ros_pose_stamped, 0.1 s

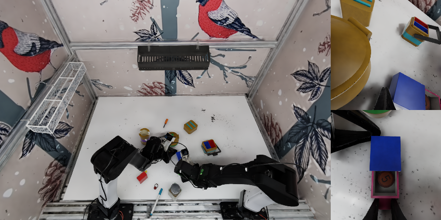R 193 -56 17, 54 15 -83, 29 -96 1, 15. L 291 -4 20, 36 -79 -50, -74 -56 36, 0. Camera -119 49 883, 64 0 -77, -1 -100 -1
right_pose: {position: {x: 0.1929, y: -0.0556, z: 0.0166}, orientation: {x: -0.946, y: -0.140, z: -0.290, w: 0.039}}
right_gripper: {position: 0.0152}
left_pose: {position: {x: 0.2905, y: -0.0036, z: 0.0197}, orientation: {x: 0.812, y: -0.303, z: 0.352, w: 0.355}}
left_gripper: {position: 0.0000}

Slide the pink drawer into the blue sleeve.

right_pose: {position: {x: 0.2078, y: -0.0490, z: 0.0166}, orientation: {x: -0.945, y: -0.148, z: -0.290, w: 0.041}}
right_gripper: {position: 0.0000}
